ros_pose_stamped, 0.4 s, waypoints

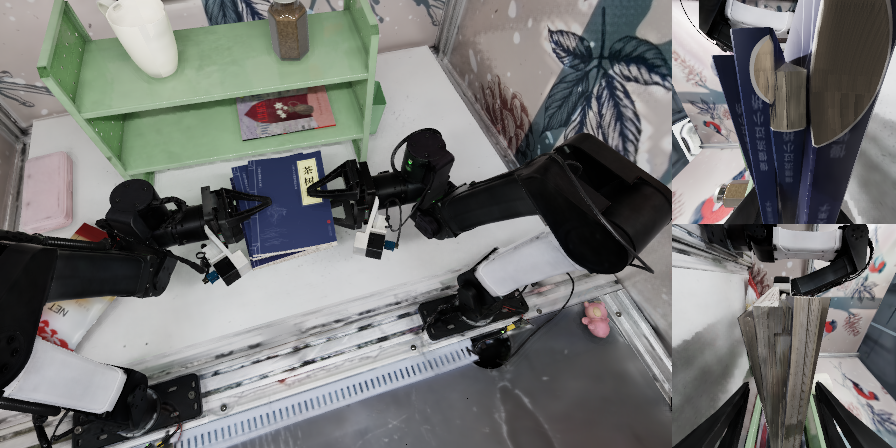R 205 -63 192, 9 100 -1, 1 1 100, 65. L 221 22 187, -3 -100 -1, -2 1 -100, 28. Camera -126 7 714, 47 -15 -87, -29 -96 0
right_pose: {position: {x: 0.2047, y: -0.0627, z: 0.1917}, orientation: {x: 0.037, y: 0.709, z: 0.704, w: 0.028}}
right_gripper: {position: 0.0653}
left_pose: {position: {x: 0.2211, y: 0.0224, z: 0.1867}, orientation: {x: -0.001, y: -0.711, z: 0.703, w: 0.018}}
left_gripper: {position: 0.0285}

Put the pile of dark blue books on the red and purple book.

right_pose: {position: {x: 0.2002, y: -0.0995, z: 0.1890}, orientation: {x: 0.042, y: 0.711, z: 0.701, w: 0.026}}
right_gripper: {position: 0.0656}
left_pose: {position: {x: 0.2196, y: 0.0372, z: 0.1940}, orientation: {x: -0.013, y: -0.707, z: 0.707, w: 0.014}}
left_gripper: {position: 0.0000}
